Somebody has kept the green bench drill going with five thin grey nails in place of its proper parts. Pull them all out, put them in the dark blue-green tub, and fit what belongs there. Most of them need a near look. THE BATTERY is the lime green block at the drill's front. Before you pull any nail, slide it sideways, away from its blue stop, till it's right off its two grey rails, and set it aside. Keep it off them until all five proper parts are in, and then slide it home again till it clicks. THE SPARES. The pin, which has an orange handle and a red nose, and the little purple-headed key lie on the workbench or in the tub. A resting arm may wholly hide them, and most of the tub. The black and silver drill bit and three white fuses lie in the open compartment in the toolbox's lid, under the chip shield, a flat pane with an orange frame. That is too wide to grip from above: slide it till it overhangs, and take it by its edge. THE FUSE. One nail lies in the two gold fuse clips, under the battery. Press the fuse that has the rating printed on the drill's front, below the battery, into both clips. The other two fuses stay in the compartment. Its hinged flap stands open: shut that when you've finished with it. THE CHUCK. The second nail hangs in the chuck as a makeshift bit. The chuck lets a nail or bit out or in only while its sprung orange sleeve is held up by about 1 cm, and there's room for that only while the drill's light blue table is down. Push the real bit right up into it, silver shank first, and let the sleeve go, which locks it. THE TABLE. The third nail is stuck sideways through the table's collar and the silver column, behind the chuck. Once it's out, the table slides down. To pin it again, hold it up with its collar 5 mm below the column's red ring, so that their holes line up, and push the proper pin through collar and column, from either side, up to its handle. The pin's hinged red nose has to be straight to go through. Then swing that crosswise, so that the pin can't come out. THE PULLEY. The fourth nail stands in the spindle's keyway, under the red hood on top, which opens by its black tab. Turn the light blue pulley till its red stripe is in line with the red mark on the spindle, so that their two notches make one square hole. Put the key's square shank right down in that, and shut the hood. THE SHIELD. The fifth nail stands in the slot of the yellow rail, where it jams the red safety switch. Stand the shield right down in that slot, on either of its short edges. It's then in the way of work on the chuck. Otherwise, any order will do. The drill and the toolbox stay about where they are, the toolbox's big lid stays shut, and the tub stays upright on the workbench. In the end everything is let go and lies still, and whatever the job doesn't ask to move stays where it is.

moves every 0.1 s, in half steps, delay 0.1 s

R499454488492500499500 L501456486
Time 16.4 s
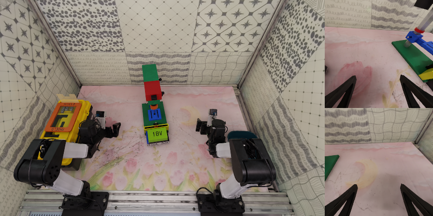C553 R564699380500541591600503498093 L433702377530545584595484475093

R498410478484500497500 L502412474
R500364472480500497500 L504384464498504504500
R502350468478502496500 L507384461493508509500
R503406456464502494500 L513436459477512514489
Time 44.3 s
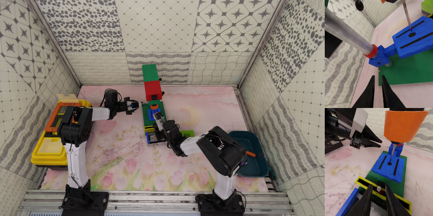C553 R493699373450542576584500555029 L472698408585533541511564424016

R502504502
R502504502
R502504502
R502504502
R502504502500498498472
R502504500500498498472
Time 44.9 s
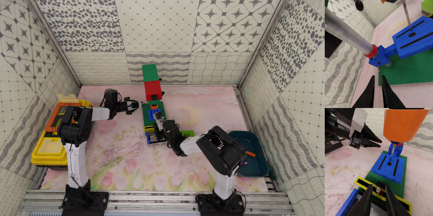C553 R493699373450542576584500555010 L472698408585533541511564424016

R500502500500498498490
hold
hold
hold
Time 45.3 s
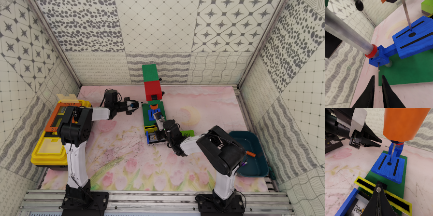C553 R493699373450542576583500555002 L472698408585533541511564424016

hold
hold
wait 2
R500476498 L514504503
R498452498 L529506508
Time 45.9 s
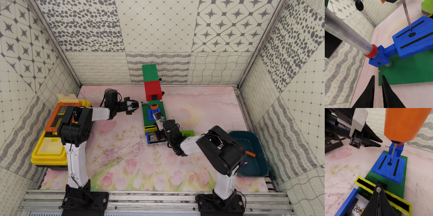C553 R493699373450542575583499556002 L472698409585533541511564424016

R498428496 L535508512
R500408496 L537502515500502498500
R500424494 L529496516
R501458492 L521492517
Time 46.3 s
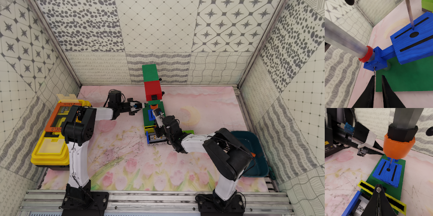C553 R492688374449540576583500556002 L477701410585535539509564424016

R533496484493498488499 L519494513
R563508480491496481499 L521496511
R589502476490496475499 L521496511
R570500475493496480499 L517496509
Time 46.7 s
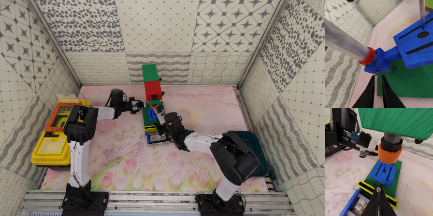C553 R500687375452545575583496555002 L479702411585534540510564424016

R568510467491492479499 L512494505
R571524461486488475499 L508494503
R585528456484488469499 L508494503
R595520459486490469499 L508494503
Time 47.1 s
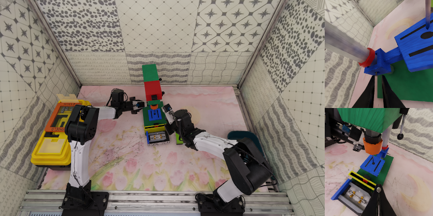C553 R512686373457553573582489556002 L479702411585535540510564424016

R591520456484488469499 L508494503
R589528452482486467499 L508494503
R559530456484488475499 L504494502
R557528456484486475499 L500494502
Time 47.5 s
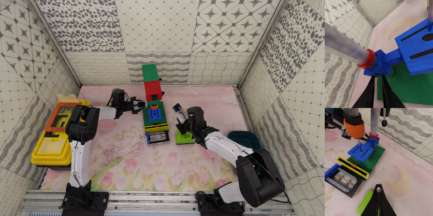C553 R527686372464561570579480558002 L480702411585534540510563423016

R565524455484486475499 L498496502
R581518456484488473499 L498496502
R560510464489490481499
R554508464489488481499
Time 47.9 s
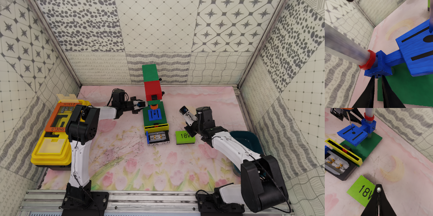C553 R539689368470570565575475561002 L480701412585534540511563423016

R558504466489486479499
R576500465488486477499
R554494472493488482499
R550498468493486480499 L498498500500500500484
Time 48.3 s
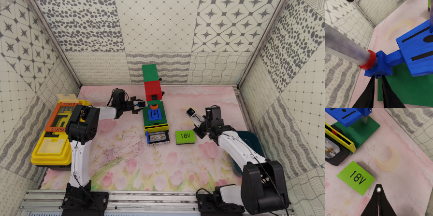C553 R551690366477576561571470564002 L480701412585534540511564423016

R556502466491486479499 L500498500500500500484
R572502465488486477499 L500500500500500500495
R554496470491490483499
R548496469491486483499
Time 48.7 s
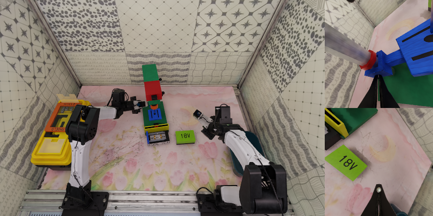C553 R562691364484580557566465567002 L480701412585534540511564424005

R554500466489486481499
R572500465488486477499
R552500470491488483499
R550504468489488481499
